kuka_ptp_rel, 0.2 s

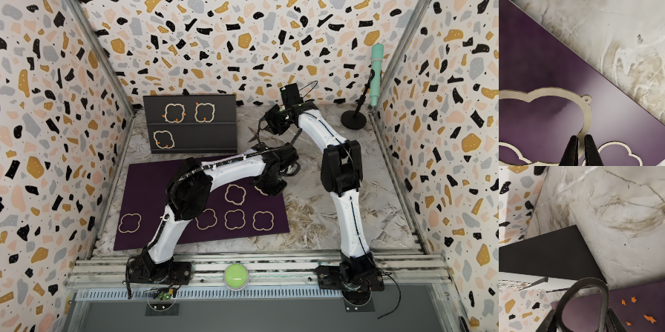R joints 21 137 124 -38 -25 67, 542 -32 144, 40 59 -70, -45 -54 -71, 39. L joints -53 125 104 -60 -1 -11, 278 -58 71, 11 -11 -99, -67 -74 1, 5. Camera -199 -11 928, 56 4 -82, 3 -100 -2

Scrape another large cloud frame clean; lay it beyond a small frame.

R: PTP_REL {A1 -0.01, A2 0.06, A3 0.13, A4 -0.10, A5 -0.01, A6 -0.01}
R: GRIP(0.0)
L: PTP_REL {A1 -0.16, A2 1.15, A3 -0.79, A4 1.04, A5 0.60, A6 -0.20}
L: GRIP(0.0)
